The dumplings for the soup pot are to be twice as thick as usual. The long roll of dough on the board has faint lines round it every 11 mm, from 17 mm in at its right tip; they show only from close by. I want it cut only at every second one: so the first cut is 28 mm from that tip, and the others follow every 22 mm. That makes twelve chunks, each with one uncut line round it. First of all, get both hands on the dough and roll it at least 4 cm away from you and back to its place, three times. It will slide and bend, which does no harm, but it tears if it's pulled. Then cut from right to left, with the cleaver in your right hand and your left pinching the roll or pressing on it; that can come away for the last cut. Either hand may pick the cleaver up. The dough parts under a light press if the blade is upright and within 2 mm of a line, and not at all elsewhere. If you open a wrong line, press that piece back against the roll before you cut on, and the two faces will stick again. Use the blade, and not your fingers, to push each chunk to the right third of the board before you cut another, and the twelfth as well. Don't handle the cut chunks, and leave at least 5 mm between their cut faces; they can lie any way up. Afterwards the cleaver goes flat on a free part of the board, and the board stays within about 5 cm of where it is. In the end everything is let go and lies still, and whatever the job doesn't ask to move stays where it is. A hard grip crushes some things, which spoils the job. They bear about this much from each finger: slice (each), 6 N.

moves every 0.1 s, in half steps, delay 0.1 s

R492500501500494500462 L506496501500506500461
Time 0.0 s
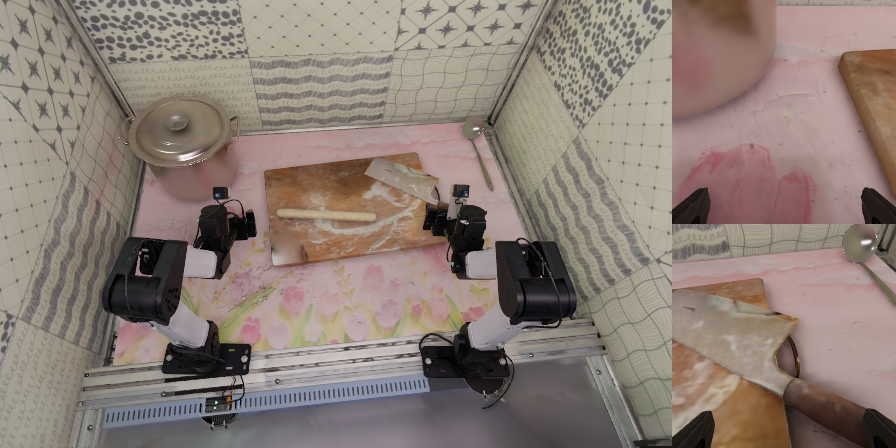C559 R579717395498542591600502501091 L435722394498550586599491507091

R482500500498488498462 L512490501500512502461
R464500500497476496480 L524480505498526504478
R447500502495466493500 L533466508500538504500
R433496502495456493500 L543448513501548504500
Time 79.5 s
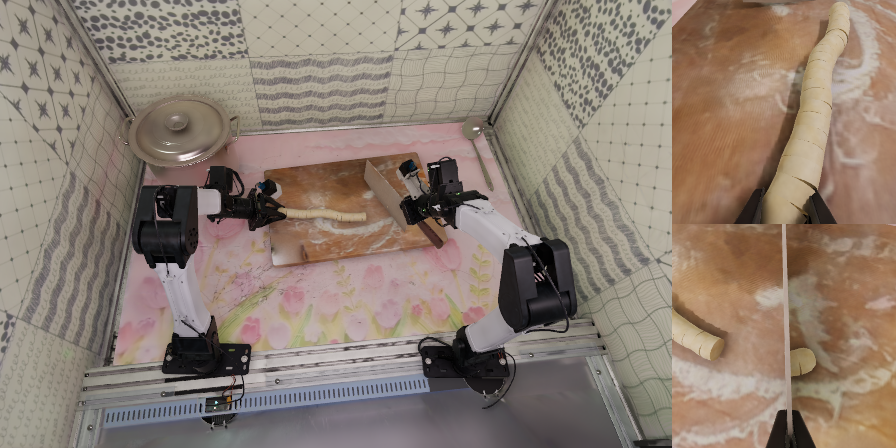C559 R550708390463578550585507552003 L470725394585548522528494404026

R559492545509524489498
R555492543510536487498
R555492543510550487498
R563492542510558487498
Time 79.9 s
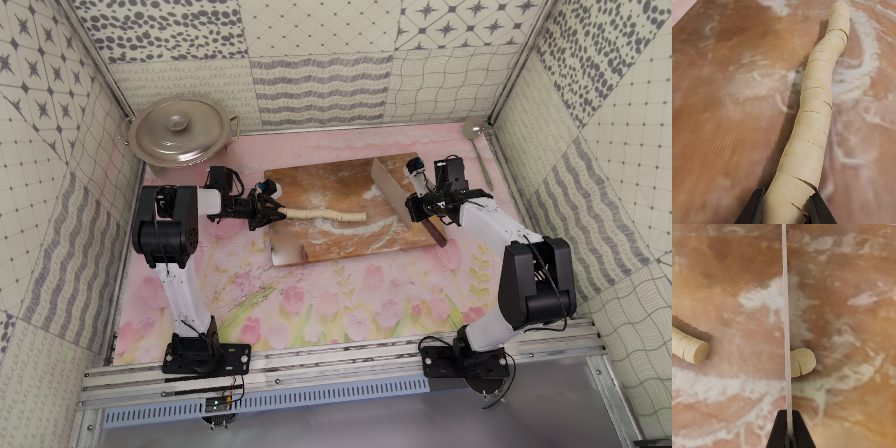C559 R553708392466578552589508546003 L470725394585548522528494404026

R570492541510558485498
R572492539510552485498
R568492535510542485498
R565494532510534485498
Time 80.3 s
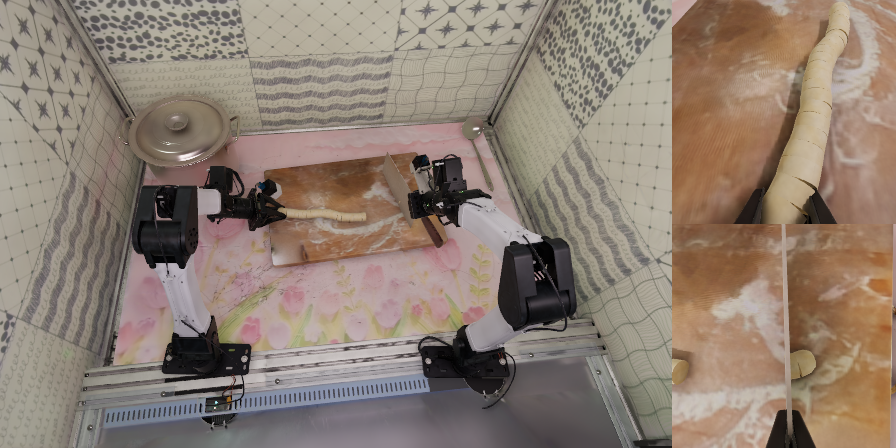C559 R556708394476579557595507531003 L470725394585548522528494404026

R563494530510528487498
R563494528510524487498
R557492527509522489498
R547494524509518489498
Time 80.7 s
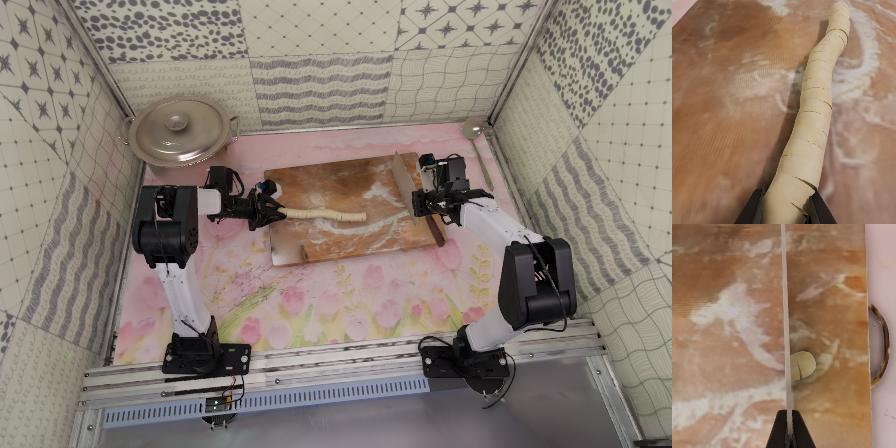C559 R560708395480579558596506526003 L470725394585548522528494404026

R538494523509516489498
R534494522509514489498
R534494520509514489498
R534492522509514489498
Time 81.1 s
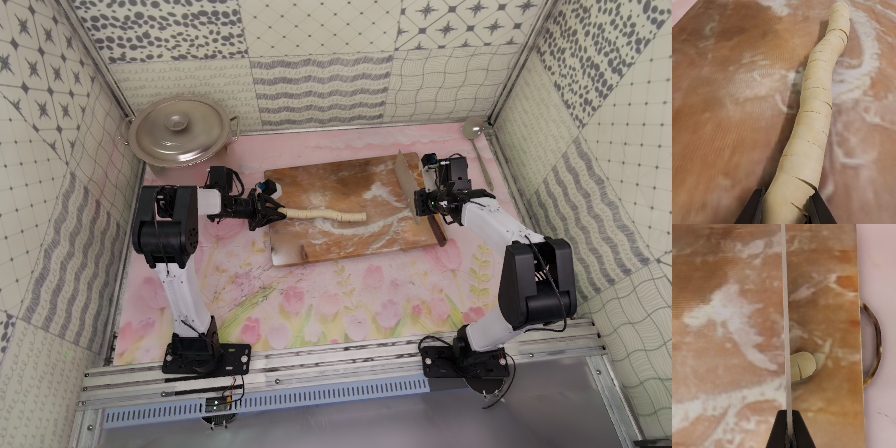C559 R561708396481579558597505525003 L470725394585548522528494404026

R530494520507514491498
R522494517507510493498
R512494514506506497498
R507494511
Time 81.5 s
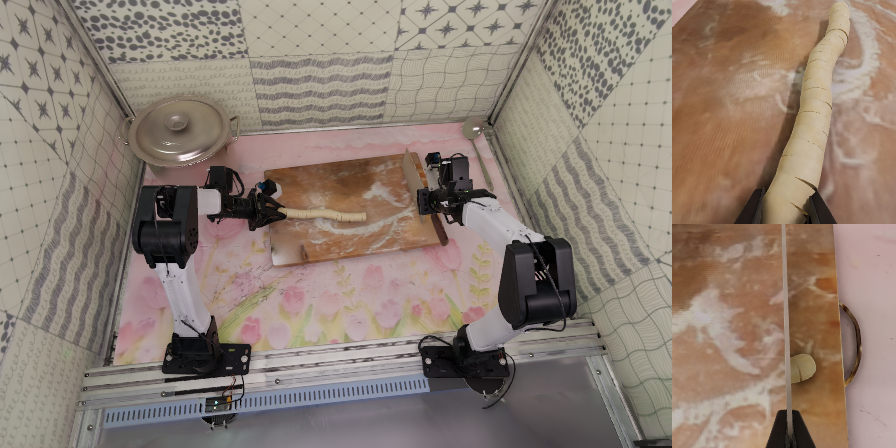C559 R565708397487579561598501519003 L470725394585548522528494404026

R503494508
R497494506
R492494503
R492494503
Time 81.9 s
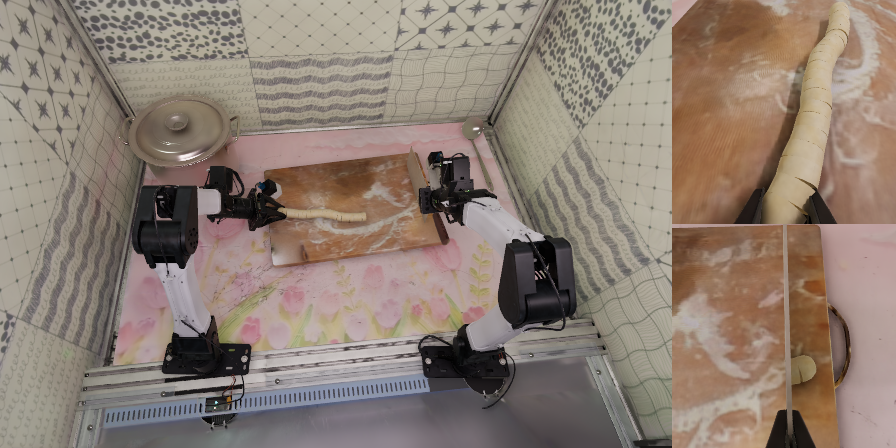C559 R566708398490578562598499517003 L470725394585548522528494404026

R492494503
R490494501
R492494501
R492494501
R492494501
R492496501
R480488500
R466482496
R445470487500502502498
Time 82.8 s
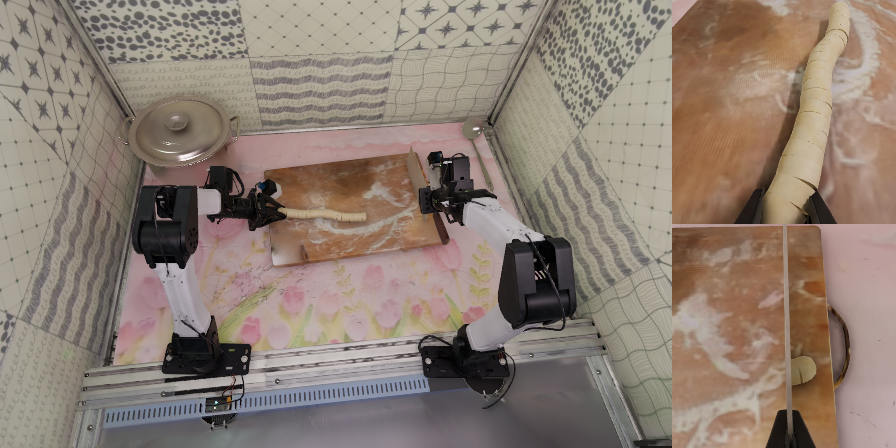C559 R566708398490578562598498518003 L470725394585548522528494404026

R426456479500504502498
R430452479500506504498
R434442478501510506498
R440434477503516504498
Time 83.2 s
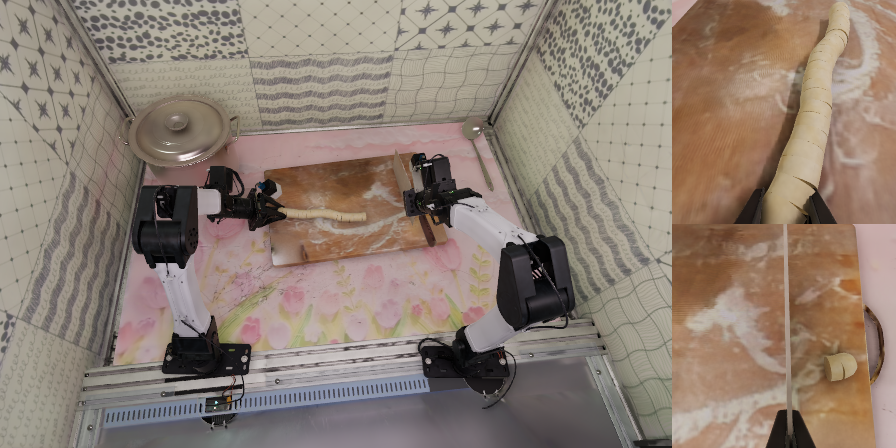C559 R554707394489580559598498521003 L470725394585548522528494404026

R440428477506518503498
R429428473507516505498
R429434471507518505498
R437442472508520503498
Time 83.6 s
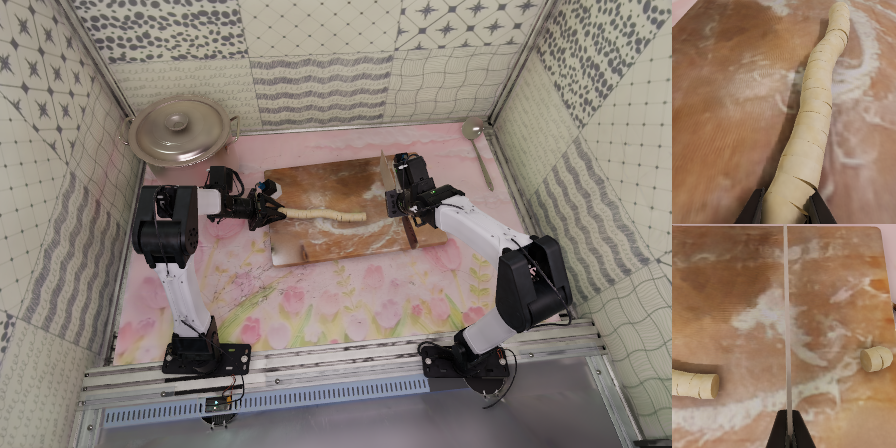C559 R541702390490579560598498518003 L470725394585548522528494404026

R439454472506522503498
R444466477506522503498
R454478480504520500498
R466490484502520498498
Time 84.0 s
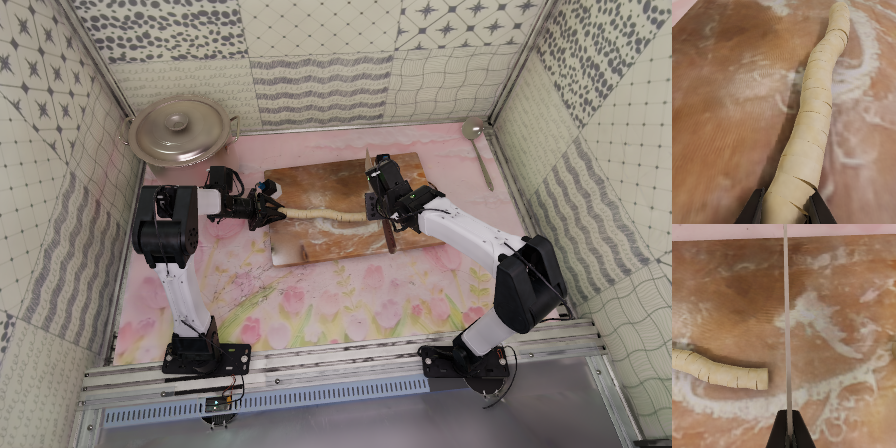C559 R529699386492578562599499515003 L470725394585548522528494404026

R475490489502518498498
R481486494504516499498
R486482496504514500498
R488482499506512501498
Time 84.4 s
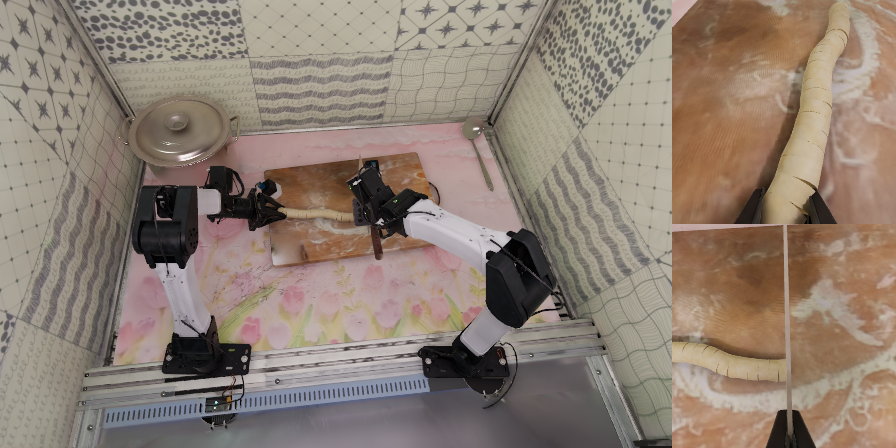C559 R524701383494579561599498511003 L470725394585548522528494404026

R490484499506512499498
R490486499506510499498
R490486501506508499498
R492484503506508499498
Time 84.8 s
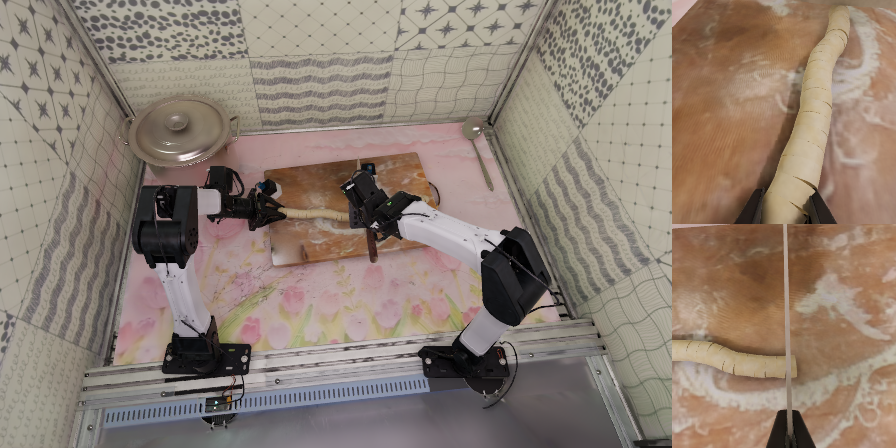C559 R523703382496579562600498509003 L470725394585548522528494404026

R493484505506508501498
R493484505506506501498
R493484505504506500498
R493482505504506500498
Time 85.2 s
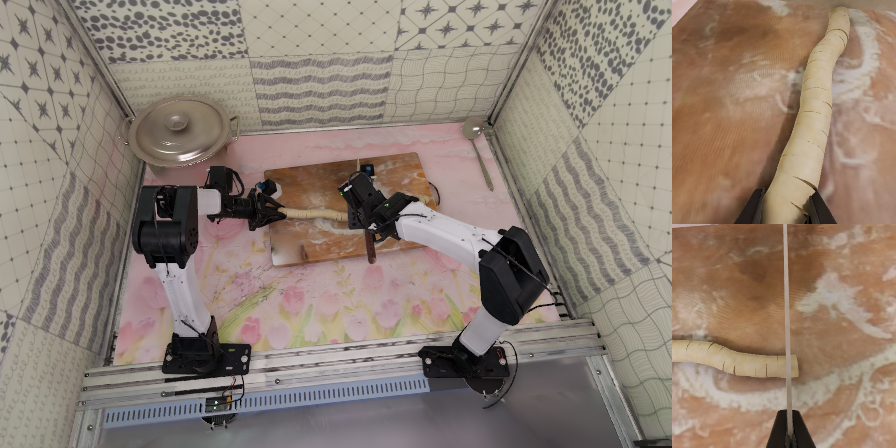C559 R523703382497579562600498509003 L470725394585548522528494404026

R495482505504506500498
R495482505504506500498
R495482505504504500498
R496484503
